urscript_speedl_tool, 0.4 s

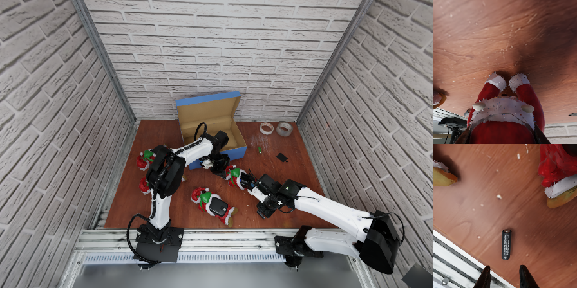R 246 803 253, -10 99 9, 73 1 68, 29. L 80 794 426, 44 88 -15, 35 -1 94, 48. Camera 886, 3 79 61, 100 -4 0

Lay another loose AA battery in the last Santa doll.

speedl(in_tool([-0.018, -0.003, 0.030, -0.01, -0.03, 0.03]), a=5) # right
rq_move(174) # right
speedl(in_tool([0.000, 0.000, 0.000, 0.00, 0.00, 0.00]), a=5) # left
rq_move(137) # left
